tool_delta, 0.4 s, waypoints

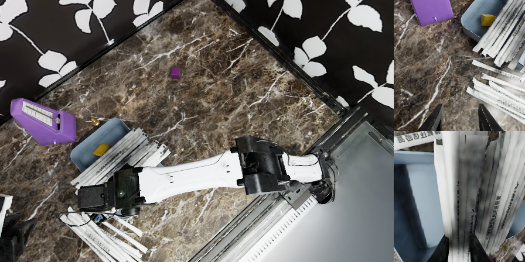R -178 714 74, -23 94 26, -65 -35 67, 28. L -412 640 -29, 12 82 55, 98 -1 -19, 43. Camera 781, 0 96 30, 100 0 0

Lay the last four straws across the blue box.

R501498501500500501497 L501500500499500500501
